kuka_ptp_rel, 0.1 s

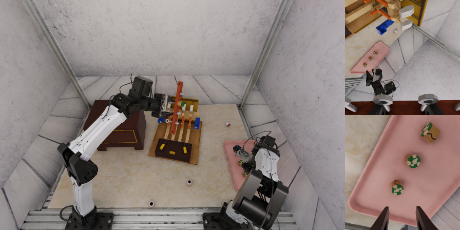R joints -35 79 51 -50 0 -70, 218 -454 86, 16 -11 -98, 56 -81 19, 38. L joints -36 113 126 -47 25 -109, 391 -68 353, 35 -78 -52, 69 -15 71, 48. Camera -129 -73 881, 67 1 -74, 0 -100 -1

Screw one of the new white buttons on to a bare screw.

R: PTP_REL {A1 0.17, A2 1.96, A3 1.44, A4 1.68, A5 -1.93, A6 1.05}
R: GRIP(38.3)
L: GRIP(4.9)
